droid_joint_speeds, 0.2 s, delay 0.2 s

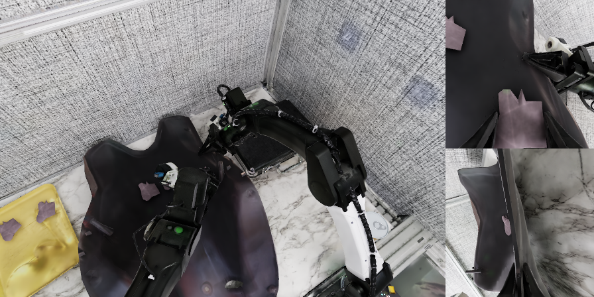R joints 4 136 111 -44 -53 43, 515 -141 111, 18 80 -57, -39 -47 -79, 7. L joints -44 119 90 -8 -5 -67, 420 -97 151, 62 -50 -61, 14 -70 70, 50. Camera 152 -2 752, 46 -27 -85, -51 -86 -1

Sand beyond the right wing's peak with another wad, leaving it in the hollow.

[0.00, 0.00, 0.00, 0.00, 0.00, 0.00, 0.99, 0.10, 0.05, -0.26, 0.17, 0.02, -0.34, 0.89]
